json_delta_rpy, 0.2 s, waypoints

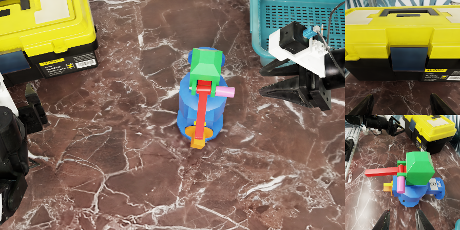R 327 -147 264, 11 84 -54, 99 -13 0, 35. L 378 324 130, 90 27 -34, 28 -96 -2, 75. Camera 7 -2 857, 41 1 -91, 0 -100 -1

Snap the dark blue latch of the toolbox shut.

{"right": {"position": {"x": -0.1, "y": 0.1, "z": 0.2}, "rotation": {"roll": 0.1, "pitch": 0.0, "yaw": 0.0}, "grip": 0.39}, "left": {"position": {"x": 5.2, "y": -6.4, "z": 4.0}, "rotation": {"roll": -0.4, "pitch": -2.1, "yaw": -2.4}, "grip": 0.82}}
